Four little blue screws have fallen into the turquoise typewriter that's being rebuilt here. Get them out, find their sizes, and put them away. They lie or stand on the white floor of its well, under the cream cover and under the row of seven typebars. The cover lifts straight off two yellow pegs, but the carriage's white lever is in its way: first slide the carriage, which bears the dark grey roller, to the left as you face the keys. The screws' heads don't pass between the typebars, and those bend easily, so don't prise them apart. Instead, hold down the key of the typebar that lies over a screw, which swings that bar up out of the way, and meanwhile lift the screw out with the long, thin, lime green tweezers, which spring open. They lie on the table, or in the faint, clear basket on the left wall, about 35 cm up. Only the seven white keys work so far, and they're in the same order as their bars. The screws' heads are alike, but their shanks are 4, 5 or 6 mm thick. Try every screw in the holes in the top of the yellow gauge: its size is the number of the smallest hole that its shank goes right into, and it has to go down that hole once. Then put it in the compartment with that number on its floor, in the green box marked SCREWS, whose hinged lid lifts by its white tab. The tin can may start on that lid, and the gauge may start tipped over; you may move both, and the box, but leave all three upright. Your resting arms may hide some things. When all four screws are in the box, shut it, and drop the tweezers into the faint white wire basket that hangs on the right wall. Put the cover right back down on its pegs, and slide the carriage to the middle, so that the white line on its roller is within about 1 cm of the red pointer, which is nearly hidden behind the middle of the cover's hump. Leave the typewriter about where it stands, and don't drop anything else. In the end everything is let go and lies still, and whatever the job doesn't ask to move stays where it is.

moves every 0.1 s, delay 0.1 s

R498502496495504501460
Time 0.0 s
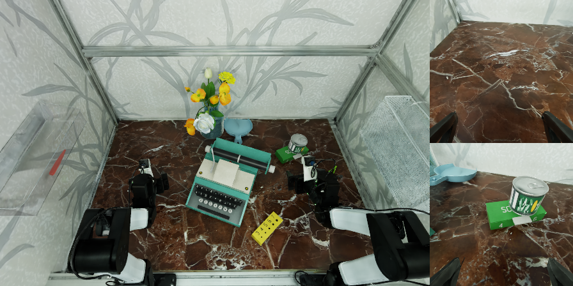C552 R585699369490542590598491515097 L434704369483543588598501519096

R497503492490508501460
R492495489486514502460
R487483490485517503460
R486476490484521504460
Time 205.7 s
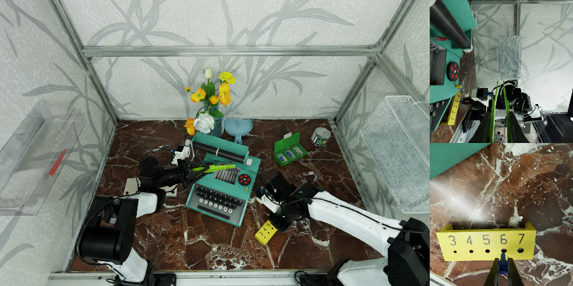C552 R555706320493599509573499569012 L496669353597499524498400502020

hold
hold
hold
hold
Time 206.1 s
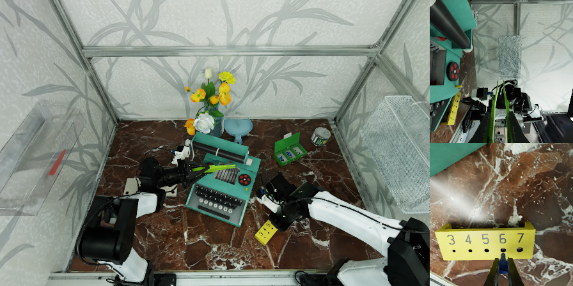C552 R555706320493599509573499569012 L496669353597499524498400502020

R499501500
R500502501
R500502501
hold
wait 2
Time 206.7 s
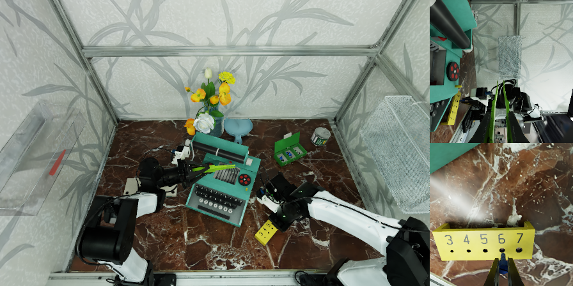C552 R556707320494599508573499569012 L496669353597499524498400502020

hold
R499501500
R499503500500500500490
R500505499499500499490
R500506499498500498490
R501506499498500498490
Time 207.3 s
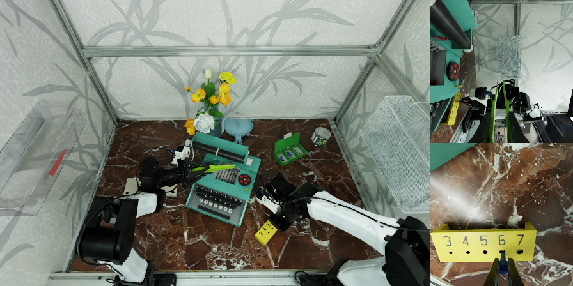C552 R556708320494600508572499569012 L496669353597499524498400502020

R501506498498500498490
R501504499
R502503498
R502502498
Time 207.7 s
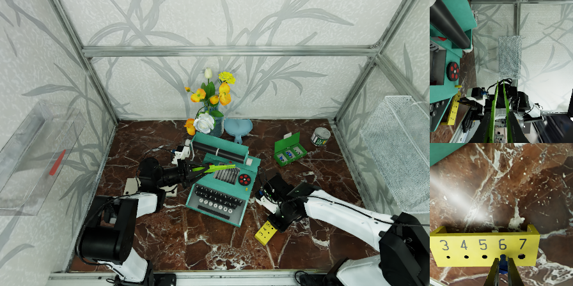C552 R556710320495600506572500569012 L496669353597499524498400502020

R502501498
R502500498
R502500498
R502500499
hold
R501502500
R500503500
R500506500
R500508501
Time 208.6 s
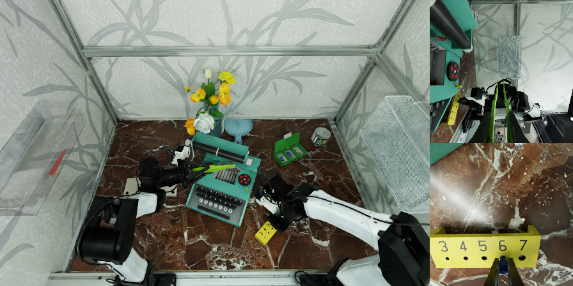C552 R556710320495600506572500569012 L496669353597499524498400502020

R500507500
R500505500
R500503501
R500502501
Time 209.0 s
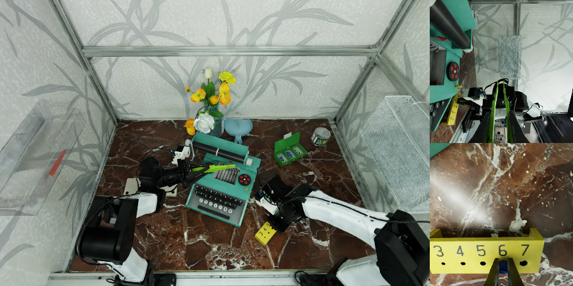C552 R556712320496600505572500569012 L496669353597499524498400502020

R501502500
R501502500
R501500499
R501497498
R502491497499500499490
R502486498
R501476499
R500468501
R504464520507503504490
R510465537512507506490
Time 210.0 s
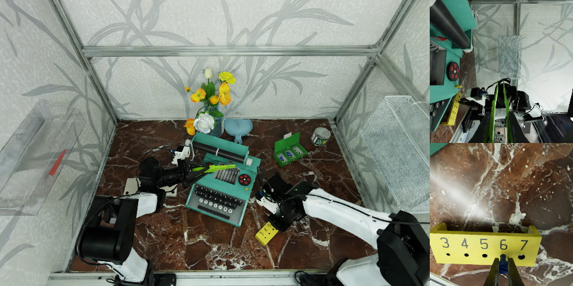C552 R556708319497600503572500569012 L496669353597499524498400502020

R520470558518512508490
R524474573522514509490
R526476583526515510490
R525476589528515510490
